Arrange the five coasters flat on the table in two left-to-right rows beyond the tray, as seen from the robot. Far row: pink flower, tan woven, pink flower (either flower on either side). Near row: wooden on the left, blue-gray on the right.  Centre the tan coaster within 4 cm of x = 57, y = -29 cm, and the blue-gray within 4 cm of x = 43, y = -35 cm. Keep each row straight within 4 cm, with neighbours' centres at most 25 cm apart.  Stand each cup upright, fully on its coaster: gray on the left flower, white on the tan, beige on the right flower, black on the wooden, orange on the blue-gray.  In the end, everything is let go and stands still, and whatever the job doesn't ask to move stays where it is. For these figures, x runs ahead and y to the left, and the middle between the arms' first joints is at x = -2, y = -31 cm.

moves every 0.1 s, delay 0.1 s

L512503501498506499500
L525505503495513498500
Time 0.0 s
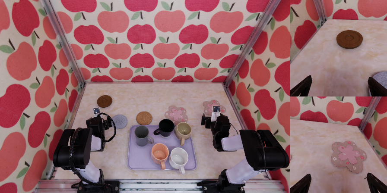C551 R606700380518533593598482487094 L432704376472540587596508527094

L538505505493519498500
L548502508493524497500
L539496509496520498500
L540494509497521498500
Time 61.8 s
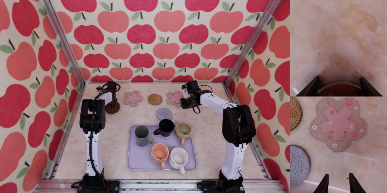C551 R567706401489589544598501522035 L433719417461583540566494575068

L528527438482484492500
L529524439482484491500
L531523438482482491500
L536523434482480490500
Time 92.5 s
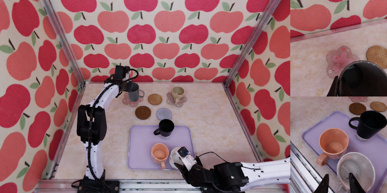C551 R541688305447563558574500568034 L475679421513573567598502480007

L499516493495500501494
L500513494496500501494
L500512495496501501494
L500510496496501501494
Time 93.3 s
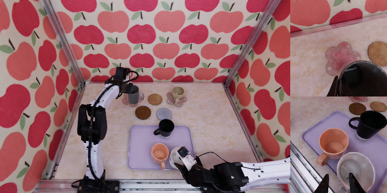C551 R541688305447563558574500568034 L475683419512576564598501480007

hold
hold
hold
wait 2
L501498500
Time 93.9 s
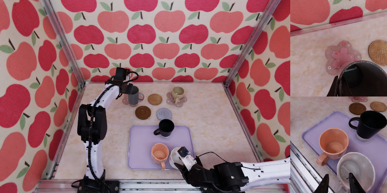C551 R541688305447562558574500568034 L475683419512576563598502480007

L501498500
L501498500
hold
L500498500
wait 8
R491507505499498501500 L498493505499498500494
R481514510498497501500 L496488509498497500494
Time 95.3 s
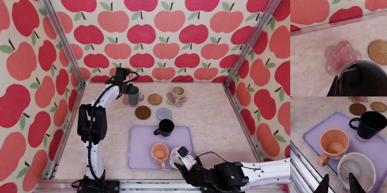C551 R540687305446562557573501568034 L475683419512577563598502479007

R482525512498498500500 L493489524499495500494
R488536509498498497500 L491493538501493499494
R495530503499497497500 L490504531500493500494
R500522501 L489518525498493500494
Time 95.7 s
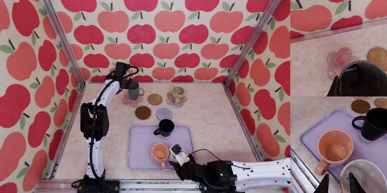C551 R536695309448565555574501568034 L474678428511574566598501482007

R502515500500499500500 L490523519498493501494
R506519500500500497500 L492519522500494500494
R508518501500500496500 L492511520502494500494
R507516501500500496500 L492507517503495500494
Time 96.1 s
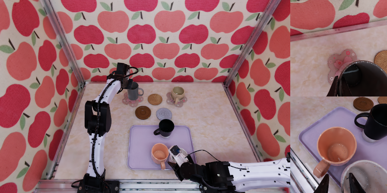C551 R535696309447564555573502569034 L473686431510578562599501484007

R507513501 L493504515504496500494
R507512500 L495504515505496500494
R507512500 L496504514505496500494
R507512500 L495509511503496501494
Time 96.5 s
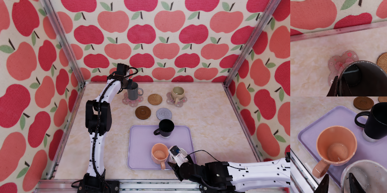C551 R535697309447564555573502569034 L473687432509577564599500485007

R507510500 L495515507501497501494
R504506501 L495519505499497501494
R502502501 L495520504499497501494
L495518505499497501494
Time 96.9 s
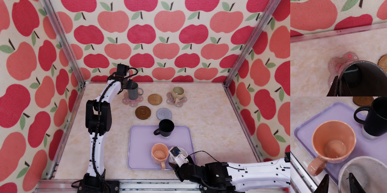C551 R537700309448566555573500568034 L473688433509576564599501486007

L495515505500497501494
L495511506500497501494
L495510506501497501494
L495508506501497501494
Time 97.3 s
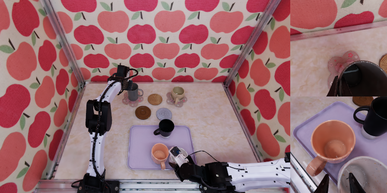C551 R537700309449566555573500569034 L473690433509577564599501486007

L495509506501497501494
L495508505500497501494
L496508505
L496506503
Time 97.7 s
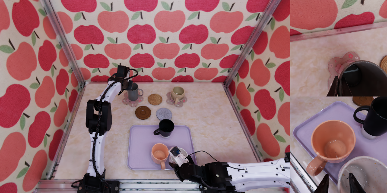C551 R537700309449566555573500569034 L472692434508577564599501486007

L497501502
L498496502
L499496502
L499496502
